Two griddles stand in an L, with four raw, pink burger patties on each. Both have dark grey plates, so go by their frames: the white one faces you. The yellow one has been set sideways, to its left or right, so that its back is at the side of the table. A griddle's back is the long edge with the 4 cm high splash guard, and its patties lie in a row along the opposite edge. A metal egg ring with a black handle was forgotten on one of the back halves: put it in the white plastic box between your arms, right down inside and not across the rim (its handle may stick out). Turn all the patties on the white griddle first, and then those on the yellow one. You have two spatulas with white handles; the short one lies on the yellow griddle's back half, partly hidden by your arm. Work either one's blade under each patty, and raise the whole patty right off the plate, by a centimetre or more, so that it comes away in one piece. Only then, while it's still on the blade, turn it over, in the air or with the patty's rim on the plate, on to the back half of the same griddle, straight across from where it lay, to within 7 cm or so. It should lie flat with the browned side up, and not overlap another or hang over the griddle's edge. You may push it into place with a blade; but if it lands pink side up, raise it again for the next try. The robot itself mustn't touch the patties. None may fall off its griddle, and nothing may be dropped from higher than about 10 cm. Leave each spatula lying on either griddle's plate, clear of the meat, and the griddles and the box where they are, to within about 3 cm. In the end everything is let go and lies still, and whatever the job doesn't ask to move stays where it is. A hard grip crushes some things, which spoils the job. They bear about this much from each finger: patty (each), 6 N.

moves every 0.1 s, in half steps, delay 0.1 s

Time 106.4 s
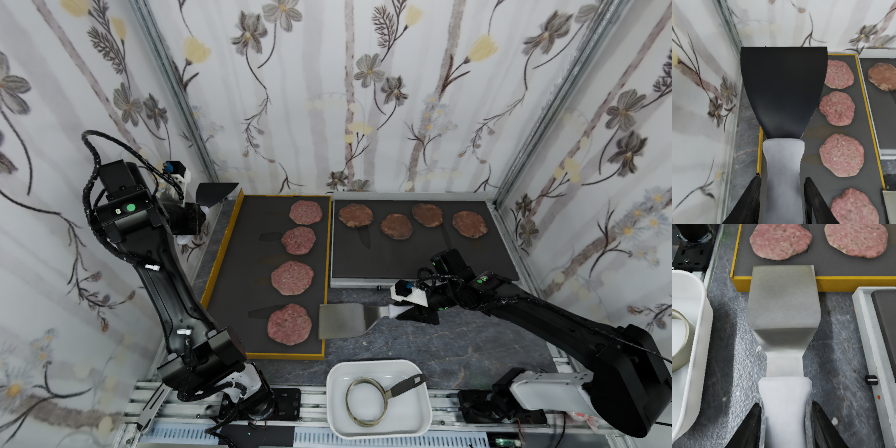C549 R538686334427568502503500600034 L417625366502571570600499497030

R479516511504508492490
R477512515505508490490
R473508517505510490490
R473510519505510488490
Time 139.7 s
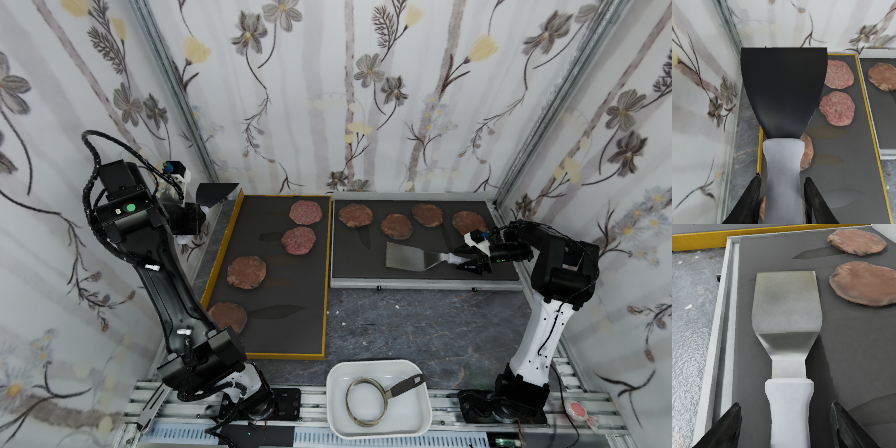C549 R597699386414549515519504598062 L417625366502571570600499499030

R522400499498502498500 L525526549512458503490
R528404506502506496500 L553536555518448501490
R536404502501528488500 L581546558518444499490
R540400492499550484500 L585550558520440499490
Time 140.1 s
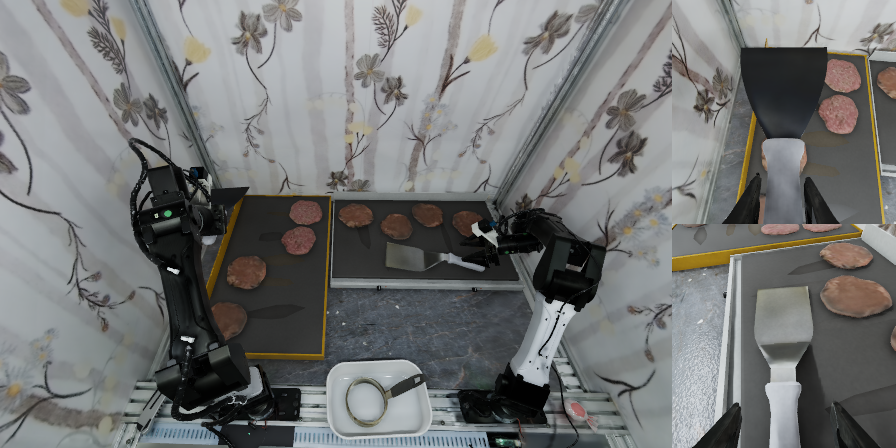C549 R601688388415549518524505597062 L430637373494573568599499510030

R537406472493568480500 L587560553518438497490
R538418468493576478500 L589570549516436497490
R538442460487582479500 L592578531514436497490
R540460456481588479500 L595584523514436497490
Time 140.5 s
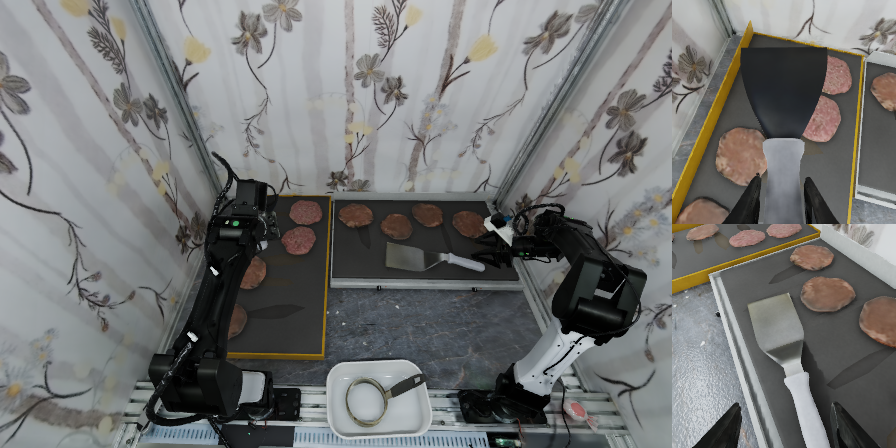C549 R603674378428556540554509584062 L454650379484573566597497526030

R541468450477592479500 L598594505510438499490
R545468446477594477500 L598598489508438500490
R547468441479596475500 L595592473506440502490
R549472437479598475500 L592592457504442506490
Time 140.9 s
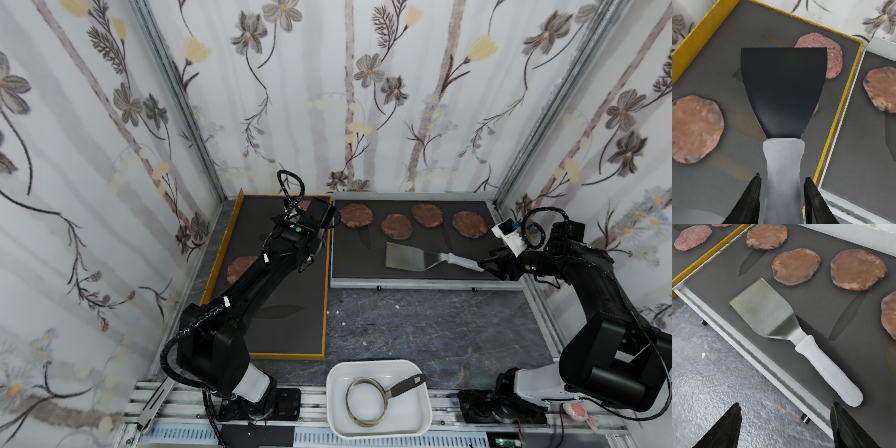C549 R605671366450567555581514557062 L476666378476575562591495541030

R545468436483594473500 L590588451505446510490
R544466434485594473500 L594576453507450512490
R539468444489578477500 L580558464509458512490
R536470454495564480500 L565546472509466516490
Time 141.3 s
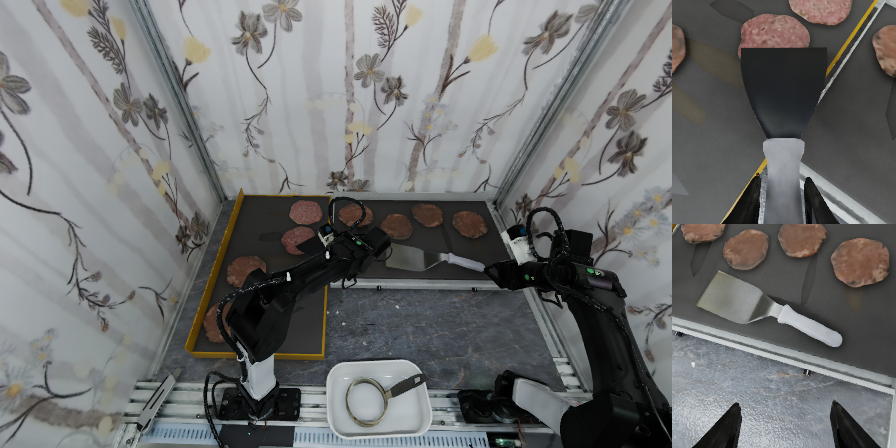C549 R606665355480576562597508522062 L499684370467578553583497556030

R529472474501544484500 L535528484509476518490
R520466491507528486500 L516516495507486520490
R520464503511520487500 L488500499507490522490
R521464509513514487500 L474490499507494524490
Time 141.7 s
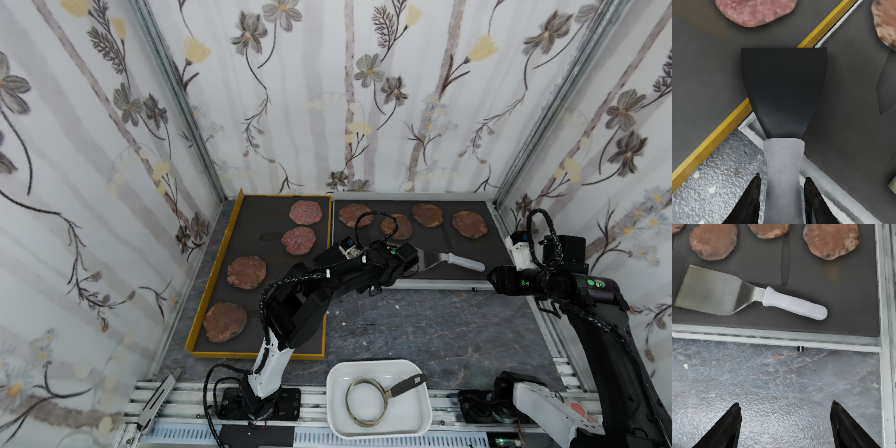C549 R606665349494581558600505504062 L513692368465579550577494564030

R521462511515512487500 L468486498505496524490
R519460513517508489500 L466486500505496524490
R519458513517506489500 L466486500505498524490
R519458515517506489500 L468488500505498524490
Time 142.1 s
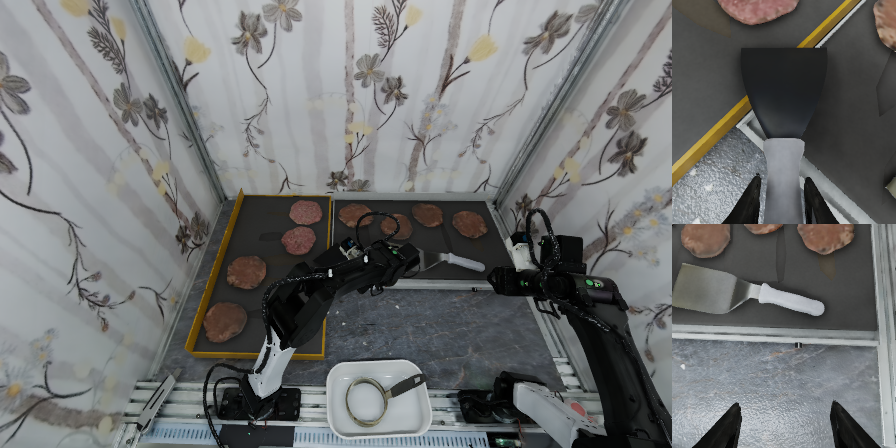C549 R606665349496581558600504502062 L512692368463578550576494565030

R515462513518506491500 L470490502503498524490
R511476511512504493500 L474492501503500520490
R507488510508502496500 L482492499503500514490
R504496508 L488494497500500508490
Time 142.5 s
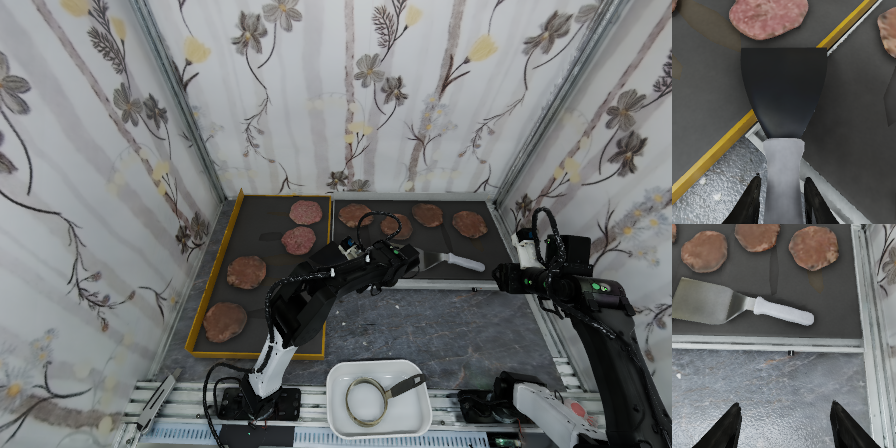C549 R608661350500578563600500499062 L509691368457574551576499565030

R500498506 L492496496
hold
hold
hold
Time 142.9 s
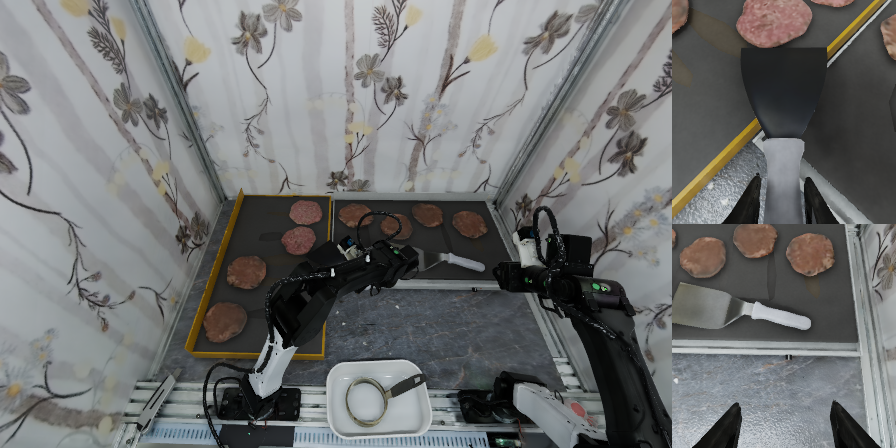C549 R608660351501576564600499499062 L508690368455573551576501565030

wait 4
L506506502502502498490
L508514506
L506520508
L502524508
L498530508
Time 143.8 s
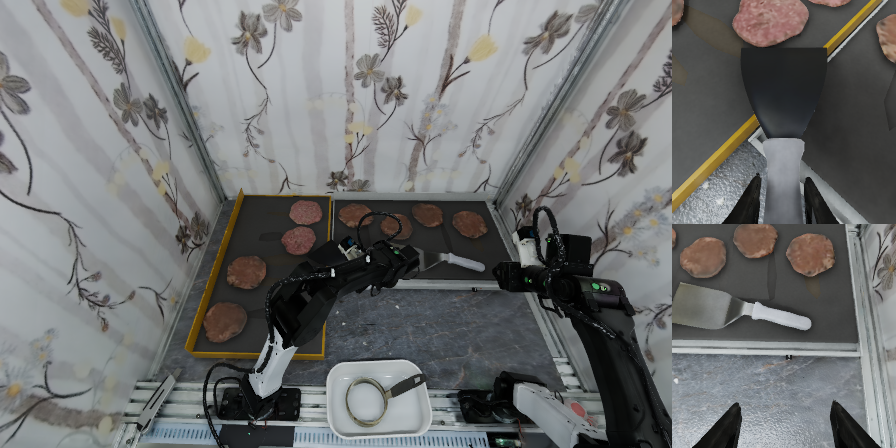C549 R608660351501577564600499499062 L509691369456573552576499565030

L496534508
L495538510
L491540513
L487536519496502502490
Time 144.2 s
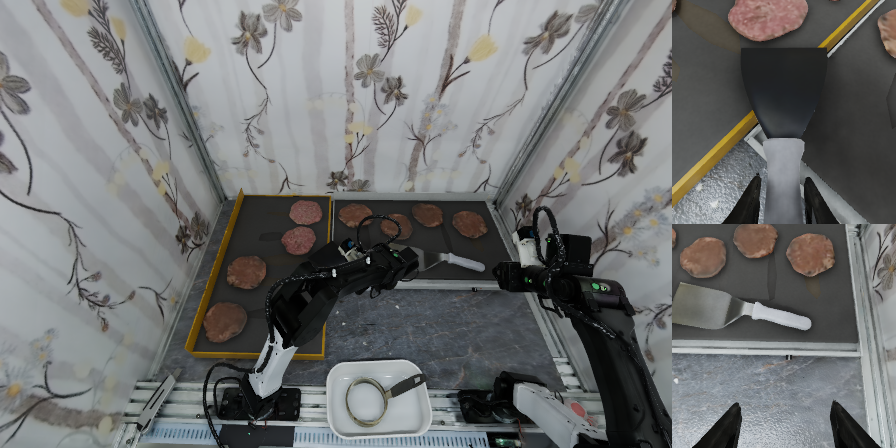C549 R608660351501577564600499499062 L509694369457573553576498565030

L481532523494502500490
L479528525492502498490
L479526525490502497490
L481522523490504495490
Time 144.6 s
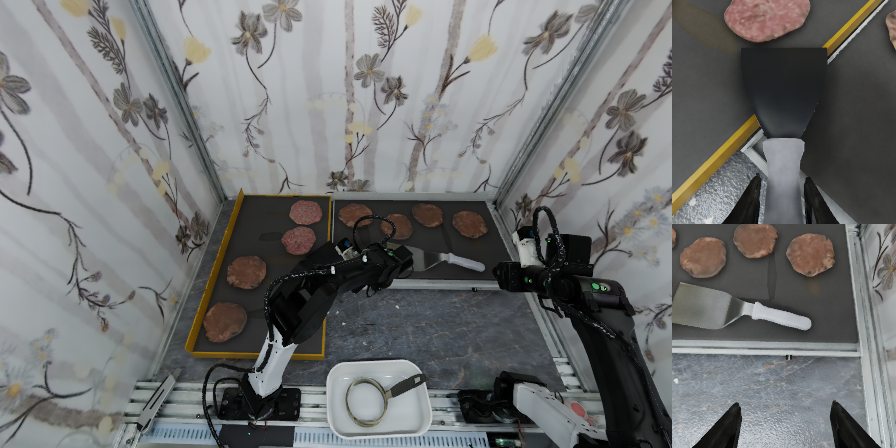C549 R608660351501577564600499499062 L506696372457574552576499565030

L483520523490504493490
L479518521490504493490
L477514523490502493490
L472512530488496493490
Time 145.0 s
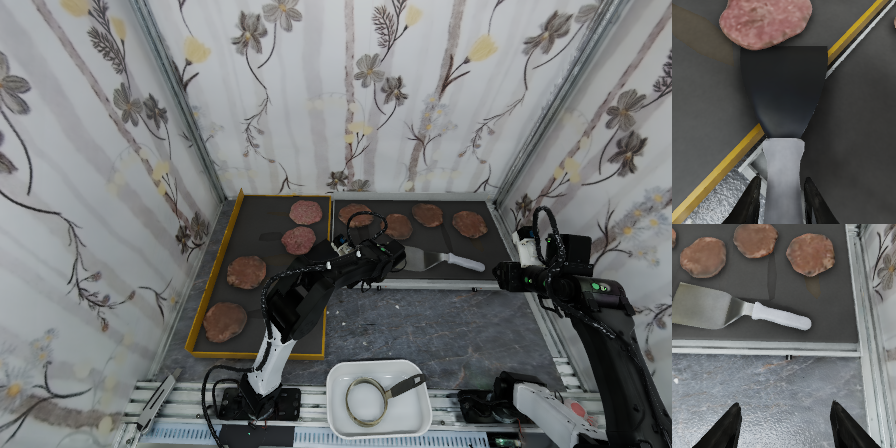C549 R608660351501577564600499499062 L503698376457575551576500565030

L468510536490492495490
L463508556490484495490
L460508572492480496490
L446512579494476498490
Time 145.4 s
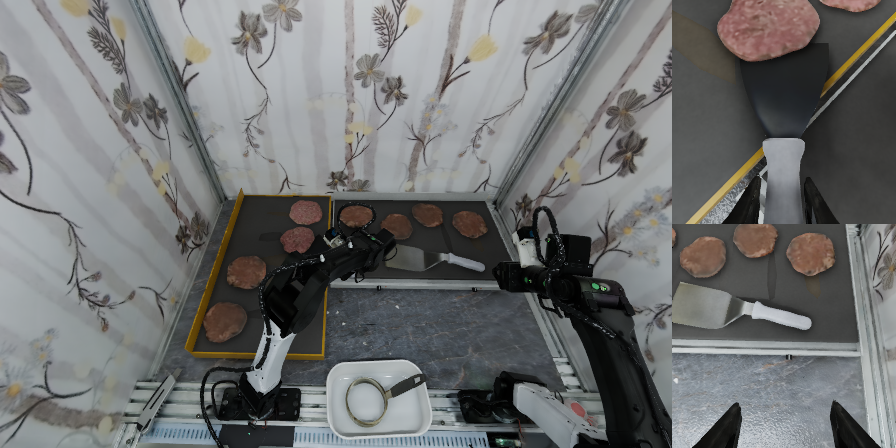C549 R608660351501577564600500499062 L497697384455577545571500571030

L430514574494474498490
L413512557494472498490
L404512545496472496490
L402510533496472496490
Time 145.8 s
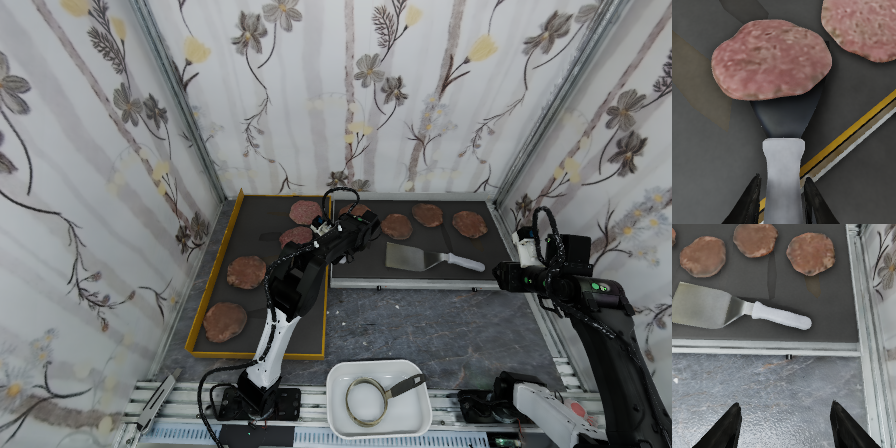C549 R608660351501577564600500499062 L485698395449577538559500580031

L404510531498472496490
L404508537500476496490
L402508543500480496490
L404508543500488496490
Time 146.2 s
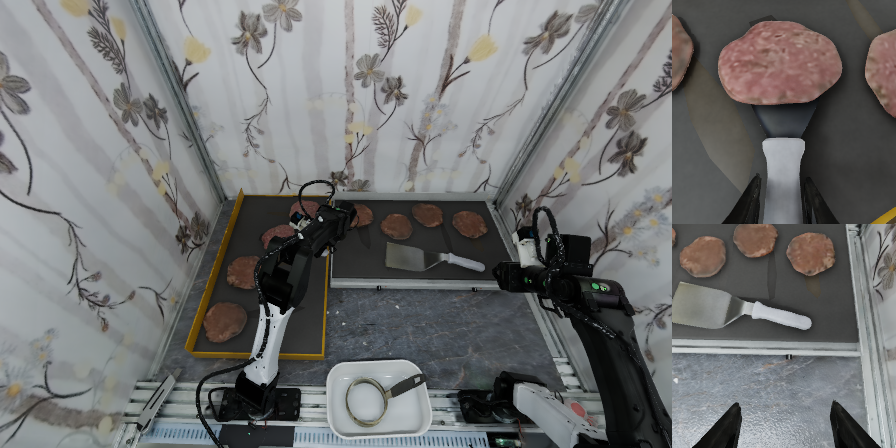C549 R608660351501577564600500499062 L471698399444577530548501587030

L408506545
L424506540
L438506535502504498490
L456506530504502500490
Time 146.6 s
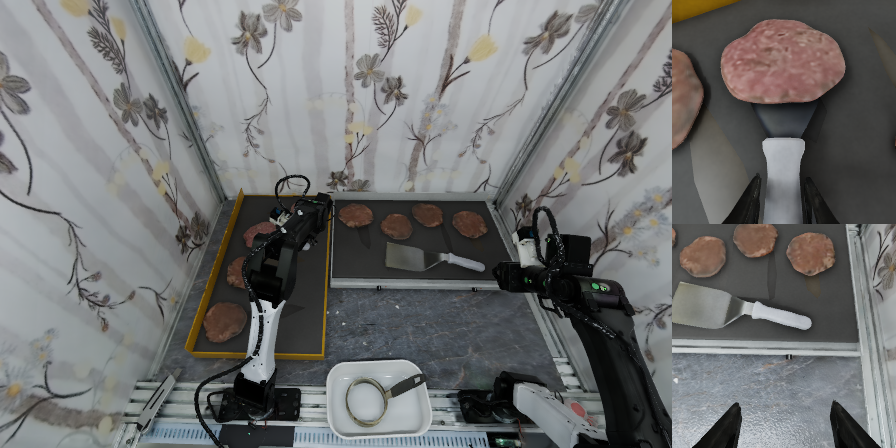C549 R608660351501577564600500499062 L454698405443578526542501591030

L467504526
L487506519510500507490
L501508512515498513490
L506506508517498523490
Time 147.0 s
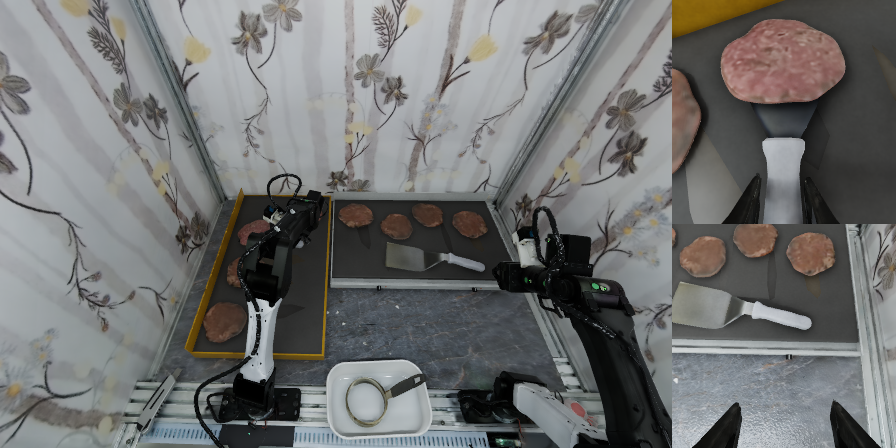C549 R608660351501577564600500499062 L451699406441576527542501591030

L506498506518498529490
L504490506518498531490
L500486506518498531490
L494488504515498523490
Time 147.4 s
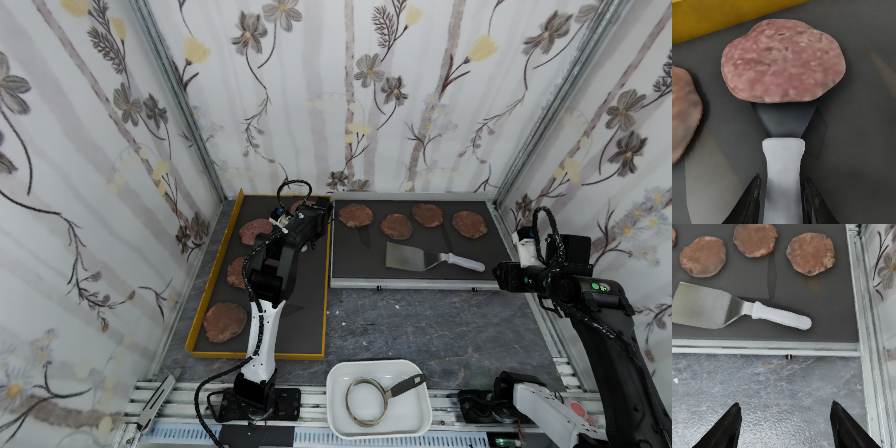C549 R608660351501577564600500499062 L454699405434568531544501590030

L492490504511498515490
L490492507509498510490
L491488511508498508490
L491490511508498508490
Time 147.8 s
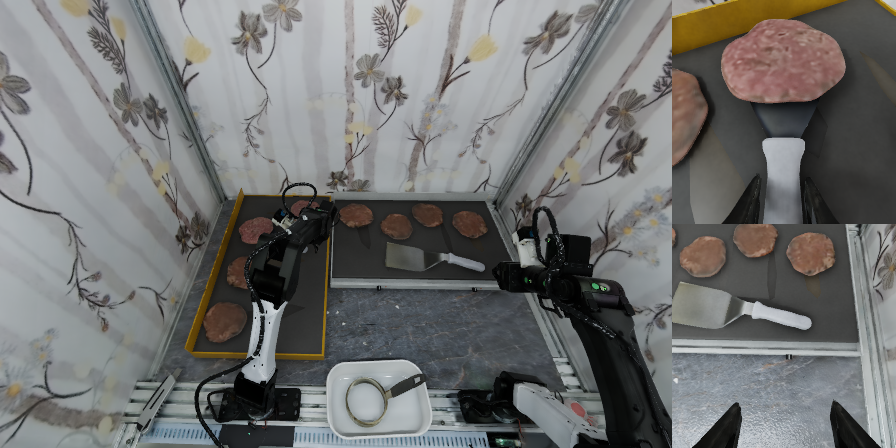C549 R608660351501577564600500499062 L454699404431566532544502590030

L493490510508498508490
L492490508508498508490
L492490508508498506490
L494492508508498506490
L496496506504498504490
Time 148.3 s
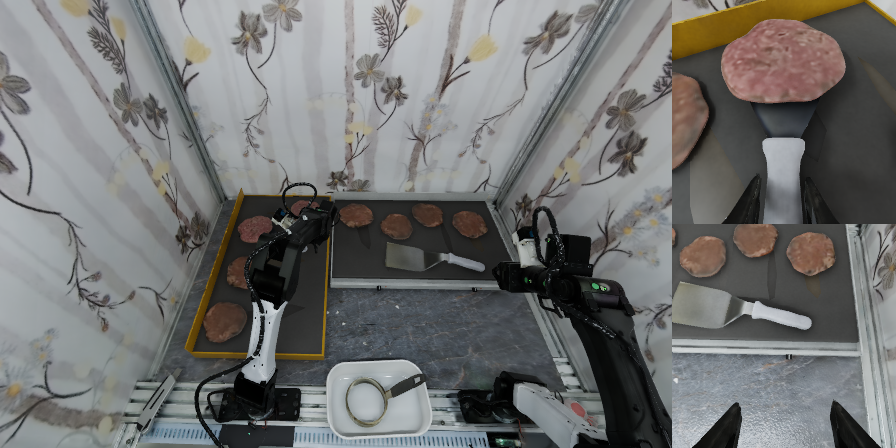C549 R608660351501577564600500499062 L454698405430563533543501590030

L496498504
hold
hold
hold
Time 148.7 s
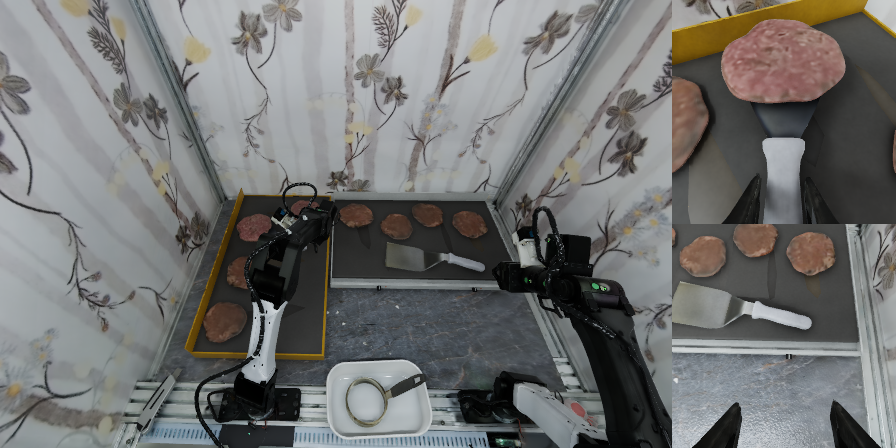C549 R608660351501577564600500499062 L453698405429562533543501590030

hold
hold
L502496502
L502496502
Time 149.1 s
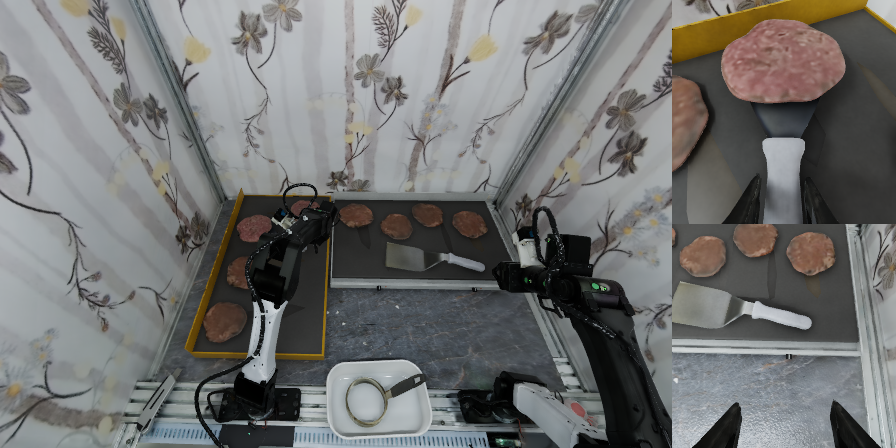C549 R608660351501577564600500499062 L453698405429562533543501590030

hold
hold
hold
L520500501504514496490
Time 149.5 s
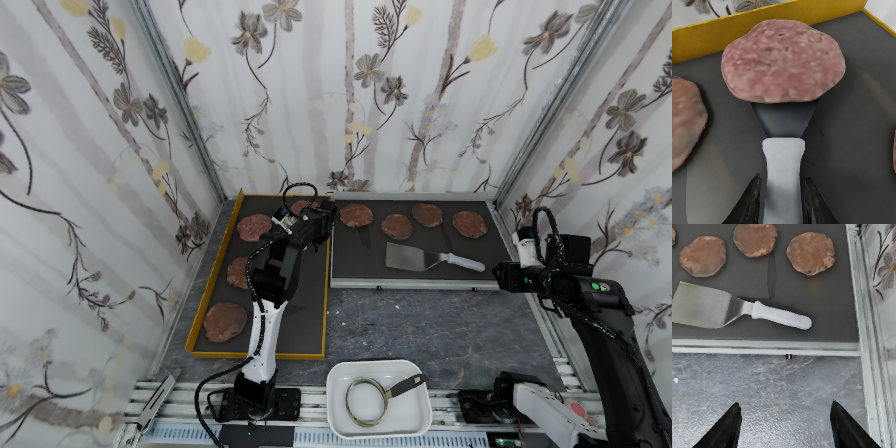C549 R608660351501577564600500499062 L453698406429562533543501590030

L538500504508526494490
L559496489506540494490
L577474478507552490490
L585456475511556485490
